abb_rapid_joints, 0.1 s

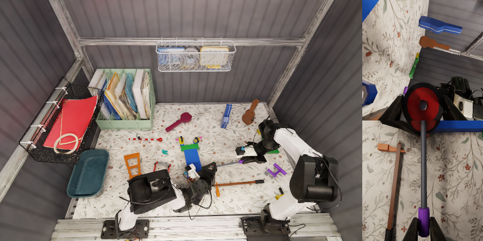R joints -6 94 68 -71 -27 -104, 264 -251 109, -8 47 -88, 99 15 -1, 13. L joints -71 115 38 66 -34 -106, 233 -98 93, 79 -59 -17, 25 6 97, 47. Camera -107 67 894, 63 -1 -78, -2 -100 0
T_ROB_R: MoveAbsJ [-5.7,94.0,68.1,-70.8,-27.3,-104.5], vmax, fine, tool0;
T_ROB_R: g_MoveTo 13.4;
T_ROB_L: MoveAbsJ [-70.9,115.2,38.5,65.9,-33.7,-106.2], vmax, fine, tool0;
T_ROB_L: g_MoveTo 47.0;

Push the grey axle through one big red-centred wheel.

T_ROB_R: MoveAbsJ [-5.7,93.8,68.0,-71.2,-28.3,-104.5], vmax, fine, tool0;
T_ROB_R: g_MoveTo 0.0;
T_ROB_L: MoveAbsJ [-71.7,117.3,45.4,59.9,-34.1,-106.5], vmax, fine, tool0;
T_ROB_L: g_MoveTo 2.0;
